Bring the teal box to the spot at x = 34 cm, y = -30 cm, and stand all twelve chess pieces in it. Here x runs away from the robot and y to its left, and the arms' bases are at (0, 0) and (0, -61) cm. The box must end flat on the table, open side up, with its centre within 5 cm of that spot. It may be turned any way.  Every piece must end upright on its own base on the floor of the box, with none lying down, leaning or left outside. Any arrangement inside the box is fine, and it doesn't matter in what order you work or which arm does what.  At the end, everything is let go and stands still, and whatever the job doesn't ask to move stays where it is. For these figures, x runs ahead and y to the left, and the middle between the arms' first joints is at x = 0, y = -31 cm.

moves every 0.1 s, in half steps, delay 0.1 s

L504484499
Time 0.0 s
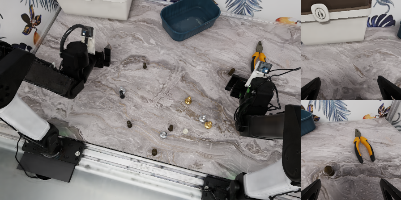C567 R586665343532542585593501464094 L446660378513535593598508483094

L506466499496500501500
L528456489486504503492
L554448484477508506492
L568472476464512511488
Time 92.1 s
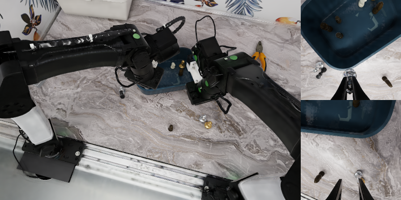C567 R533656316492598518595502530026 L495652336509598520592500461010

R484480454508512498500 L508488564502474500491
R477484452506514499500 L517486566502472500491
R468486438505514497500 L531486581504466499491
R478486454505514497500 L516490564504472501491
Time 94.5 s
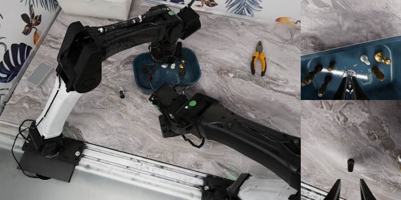C567 R516665298494598520598502522031 L510664360501598521600499498010

R506494507505504497500 L491498515505494503491
R506494507505504497500 L491498515505494503491
R506494507505504497500 L491498513505494503491
R506494507505504497500 L491498513504494501491
R503496505505504497500 L491498513504494501491
R503496503 L491498513505494503491
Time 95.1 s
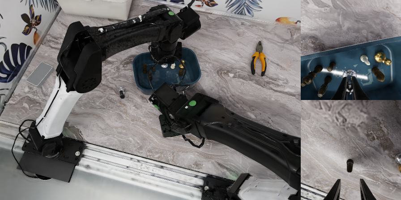C567 R516665298495598521598500521031 L511664360502598521600499498010

R500496502 L491498513503494503491
R500496502 L488498511503494503491
R500496502 L490498511503494503491
L491496513503494503491
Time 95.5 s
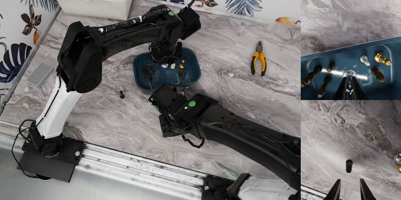C567 R516665298496598522598500520031 L511665360502598521600499498010

L491496513503494503491
L491496513503494503491
L488494511505494503491
L488492511504494501491
L490492511504494501491
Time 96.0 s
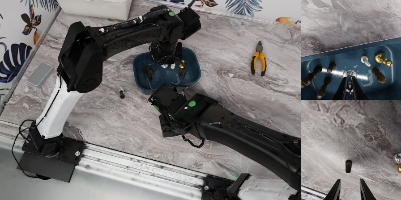C567 R516665298496598522598499520031 L510665361501598521600500498010

L492492510502494501491
L492492508
R499496502 L492492508
R499496502 L494494508
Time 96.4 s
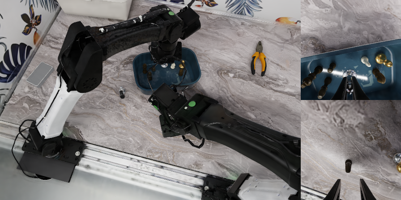C567 R517665298497598522598499520031 L510665361501598521600499499010

R499496502 L494494508
R495516505 L495508512
R493532506 L495518514
R494544508 L498528515
R497552503 L497532513
R500542500 L494526510
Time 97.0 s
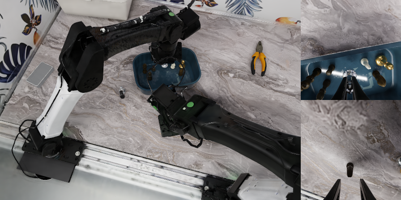C567 R516669299496597522598499520031 L511667362501598522600499499010

R499534502 L494522510
R499530502 L495520512
R500534502 L494520510
R502536500 L492524510
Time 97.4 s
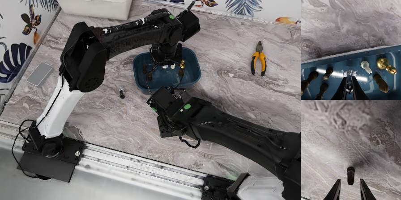C567 R515672300495597523598500520031 L511669362501598522600499499010

R502536500 L492524508
R502534500 L492522510
R502530500 L492518508
R504524499 L492514508
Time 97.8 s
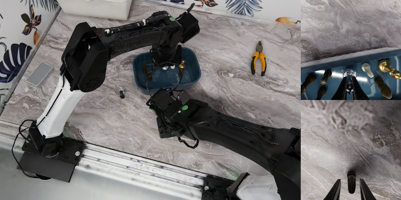C567 R514675300495597523598500520031 L511671362501598522600499499010

R505520497 L491512506
R507518496 L491510506
R509518494 L491510506
R509518494 L491508504
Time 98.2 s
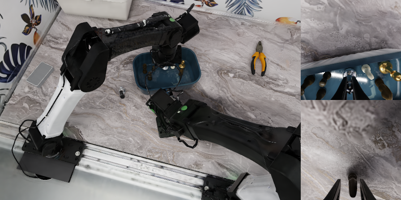C567 R514675301495597523598500520031 L511672363501598522600499500010

R509518494 L493506504
R509518494 L493506504
R509518494 L493504504
R507514494 L493504504
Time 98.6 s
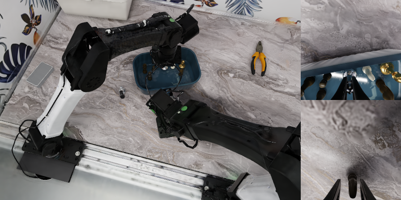C567 R514676300495597523598500520031 L511672363501598522600499500010

R503508497 L493504504
L493504504
L495502503
L497500503
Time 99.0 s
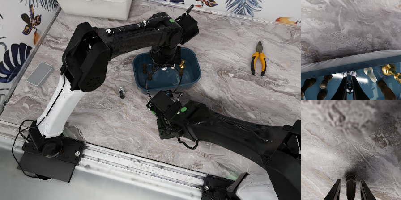C567 R515677300496597522598499520031 L510673363500598522600500500010

hold
hold
R502502500500500500469 L499500502502500500514
R502502500500500500469 L499500502502500500514
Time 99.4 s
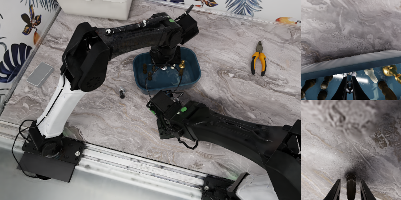C567 R515677300496597522598500520012 L510673363500597522600500500011

R500500500500500500487 L500500502502500500512
R500500500500500500488 L500496502
R500500500500500500488 L502494501
L500494502
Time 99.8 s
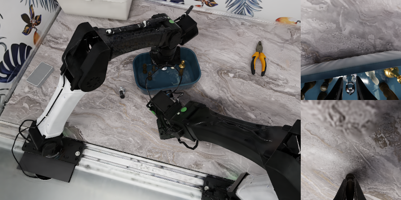C567 R515677300496597522598500520012 L510674363500597523600500500023

R500482500 L500478500
R500466500 L500462500
R500434500 L502432500
R499404502 L504404501
R499370511 L491382496
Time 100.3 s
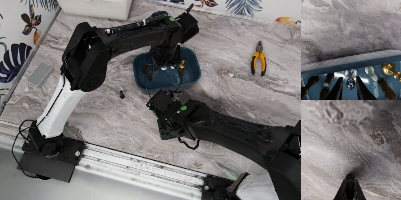C567 R515672299497598521598498520012 L511668364500597523600499500023

R505358513 L471380485498502500500
R526394530 L438412466495504505500
R547434546 L419426459499508502500
R555468552495496495490 L415438458501510498500
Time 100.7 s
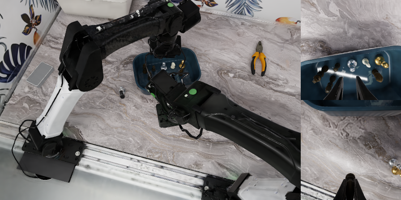C567 R518655308496597525599500516012 L502658360496598520600504500023

R540482558493492498490 L427448463504510493500
R522486569494490500490 L440460468507512488500
R511486576497490503490 L446468468505512488500
R502484582499490504490 L447470464505512488506
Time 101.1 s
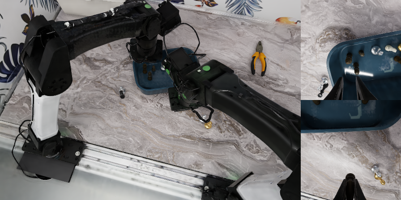C567 R524655318499598522599497515012 L489656353495598520600506498023

R496482583501490506490 L451466461507512488506
R490482583501490506490 L450468457505514488500
R484484584500490506490 L453470452505514488500
R480486584500492506490 L456472449505512488500
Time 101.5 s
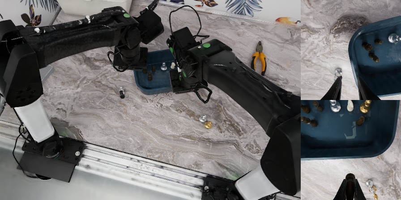C567 R524654332499597522599498516012 L478655346497598521600505494028

R477486580499492504490 L457476445503512489500
R474496577499494504490 L461482438503512489500
R471504571497494505490 L468486432503514489500
R473510565497494505490 L474490432501512489500
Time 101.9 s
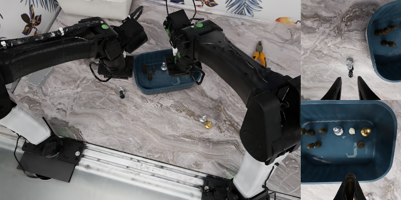C567 R520656347498597523599498517012 L468655336498598522600504491028

R480506542497496505490 L490488451501510489500
R486514524497496505490 L506502476502508491500
R489518513499496504490 L514516490502506491500
R489522515499496504490 L516524492500506492500
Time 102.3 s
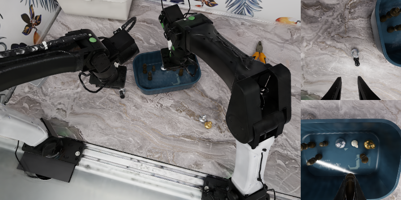C567 R519659351499598521598498517012 L466656332500597523599503488028

R490524517499496504490 L517522494500504492500
R489524515499496504490 L520516497500504492500
R491520513501496506490 L520514497500504494500
R491514513501496506490 L519514495500506494500
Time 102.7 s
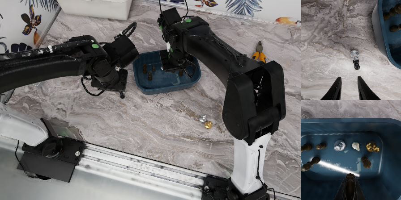C567 R518663352499598521598497518012 L467660332500597523599502488028

R492516510501496506490 L517514494500506494500
R492518510 L515514494499504494500
R492520508 L515512494499504494500
R493516506 L513506495499504494500
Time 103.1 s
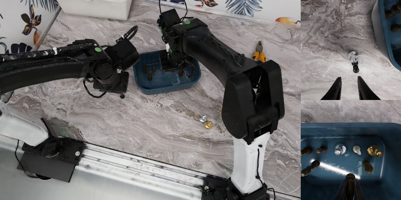C567 R517665354498597523598498518012 L467663332501597523599502488028

R495512503 L513500493499504494500
R496506501 L511496493499504494500
R496506501 L511496493499504494500
R496506499 L510496491499504494500
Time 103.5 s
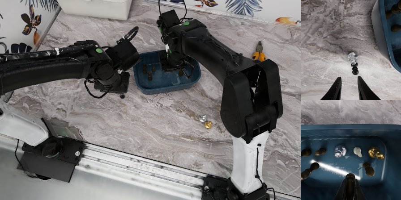C567 R517665354498597523598498518012 L468663332501597524599502488028

R496506499 L510496491499504496500
R498506499 L510496491499504496500
R498506499 L510496491499504496500
R498506499 L508496492499504496500
R496506499 L508496492
R496504499 L508496492
R496504501 L508496492
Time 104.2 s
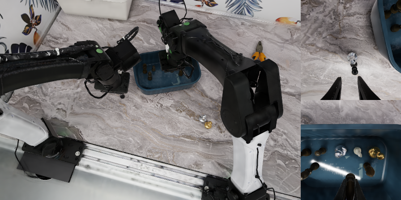C567 R517666354498597522598498518012 L468663332501597524599502487028

R498504499 L508496492
R498504500 L507496494
R498504500 L505496497
R498504500 L503496497
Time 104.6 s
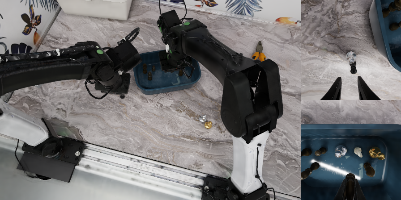C567 R517666354497597522598499518012 L468663332502597523599501486028

R498504499 L503496497
R496504499 L503496497
R498504500 L504494499
R498504500 L502494500
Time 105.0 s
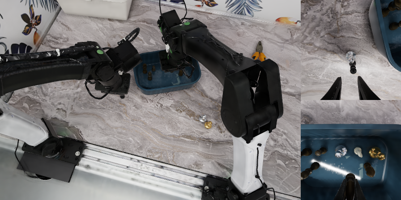C567 R517666354497598522598499519012 L469663331502597523599501486028

L502494500
L502494500
L502494500
L502494500
L502494500
L502494500
L502496500
hold
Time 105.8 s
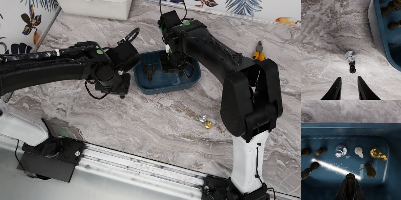C567 R517666354496598521598500519012 L469663331503597523599500486028

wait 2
R499512504 L502516501
R500524506 L504532501
R500534508 L506542500
R501536504 L509542502
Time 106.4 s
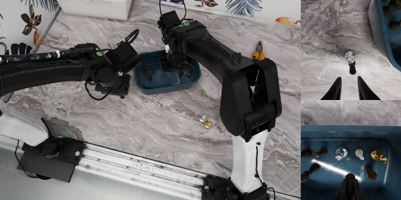C567 R517668355496597522598500519012 L468666331503597523599500486028

R500526502 L509532504
R500520502 L509528504
R499516502 L507526504
R500518502 L504528501
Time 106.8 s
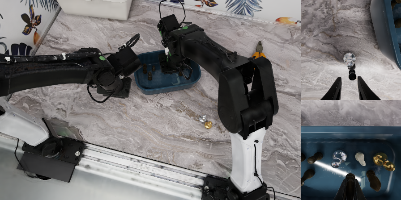C567 R517672356496597522598500519012 L469669331504597523599499486028

R502522500 L502530500
R501522498 L504530499
R501522498 L504530501
R501516498 L502526501
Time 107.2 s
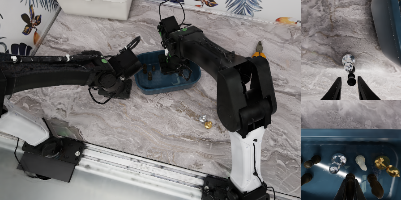C567 R517674356496597522598500519012 L470672331504597523599500485028

R501512498 L500520500
R503508495 L500514500
R503506495 L500512500
R503508495 L498512499
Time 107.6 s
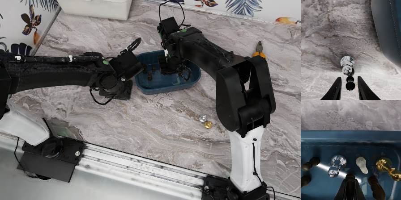C567 R517675357496597522598500519012 L470673331504597524599499485028

R503506495 L498512499
R503506495 L498512499
R503506495 L498512499
R502506493 L498512499
R503506495 L498512499
R501506496 L498510499
R501504496 L500506500
